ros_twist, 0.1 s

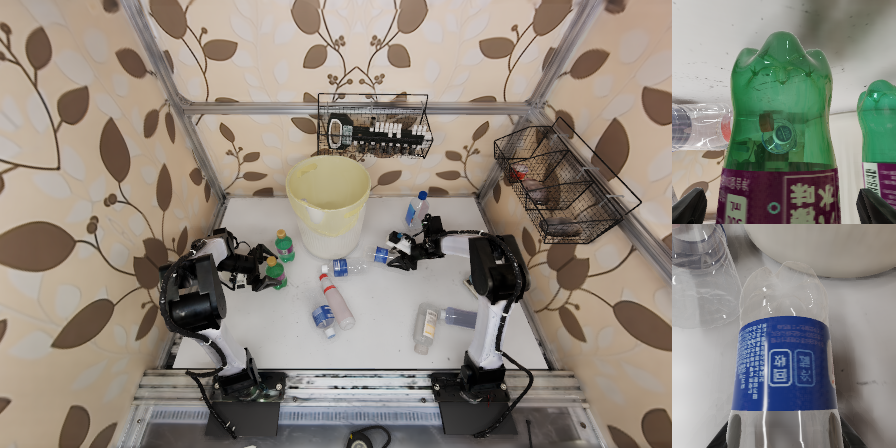R 408 -137 27, 19 74 -65, 97 -26 -1, 50. L 319 260 96, 19 -75 -64, 97 25 -1, 91. Camera -132 56 891, 63 1 -78, 0 -100 -1

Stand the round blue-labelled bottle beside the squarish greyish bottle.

right_twist: {linear: {x: -0.032, y: -0.029, z: 0.099}, angular: {x: -0.25, y: 0.14, z: 0.03}}
right_gripper: {position: 0.047}
left_twist: {linear: {x: -0.075, y: 0.042, z: 0.090}, angular: {x: -0.07, y: 0.21, z: -0.11}}
left_gripper: {position: 0.093}
